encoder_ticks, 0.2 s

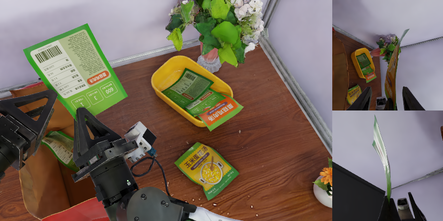R joints 57 105 79 50 45 113, 376 67 389, 95 18 24, 6 67 -74, 2. L joints -14 82 88 -22 30 -60, 401 115 405, 68 -69 -26, -10 -43 90, 46. Camera 154 -3 774, 44 -14 -89, -31 -95 -1
2702,3245,2943,2614,2564,3333,2,1885,2979,3051,1793,2385,1365,46

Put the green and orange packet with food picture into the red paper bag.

2702,3242,2942,2613,2564,3334,0,1863,3044,3090,1856,2378,1353,46
